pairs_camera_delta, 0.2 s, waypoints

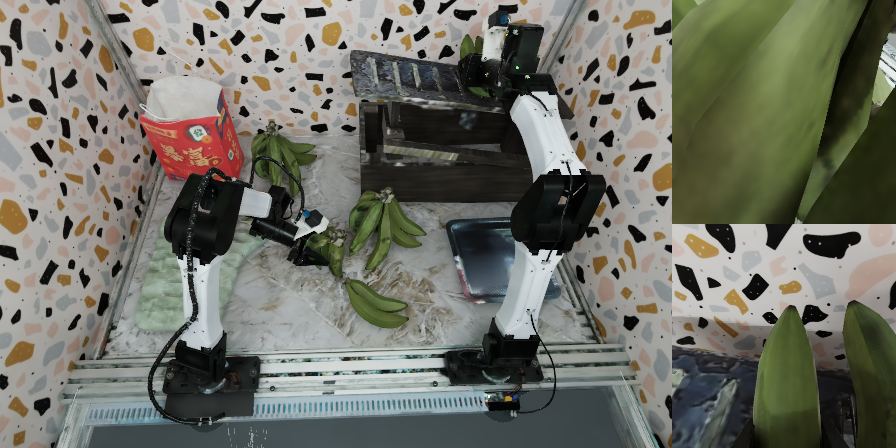R 314 -378 864, -20 -55 81, 98 -5 20, 35. L -20 73 917, 90 42 12, -25 71 -66, 60. Camera 851, 0 -56 -83

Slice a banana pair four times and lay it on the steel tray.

R: position x=+87 y=+4 z=-6 rotation rx=+1.2 ry=+2.2 rz=+2.2 grip=-7 | L: position x=+0 y=+0 z=+0 rotation rx=+0.1 ry=+0.0 rz=+0.0 grip=-6
